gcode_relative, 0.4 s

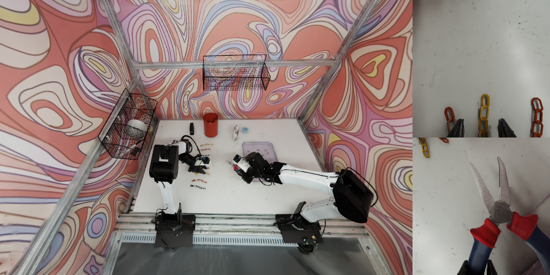R 235 -43 76, 38 46 -80, 78 -63 1, 17. L 279 160 30, -18 -68 -71, -96 26 0, 31. Camera -154 115 880, 63 3 -78, 0 -100 -4

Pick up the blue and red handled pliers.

T1 G91 G1 X25.7 Y-48.4 Z-1.3 A-1.3 B0.9 C-6.8 S2.6
T2 G91 G1 X0.0 Y0.0 Z0.0 A0.0 B0.0 C0.0 S30.4
